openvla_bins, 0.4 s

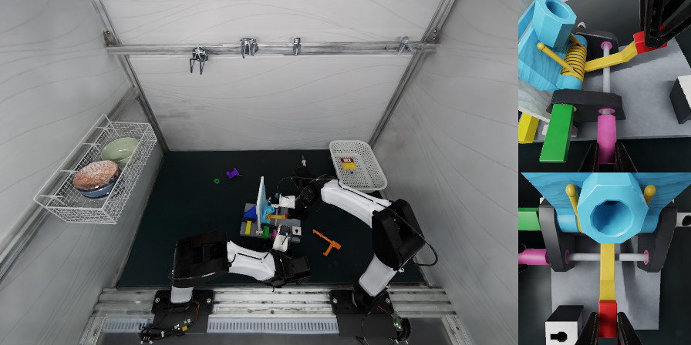R 125 170 856, -35 56 75, 14 -76 63, 14. L 60 264 826, -1 -33 94, 96 26 10, 15. Camera 862, -1 -65 -76

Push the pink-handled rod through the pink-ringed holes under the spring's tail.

128 128 128 128 128 128 0 128 125 131 128 128 128 0
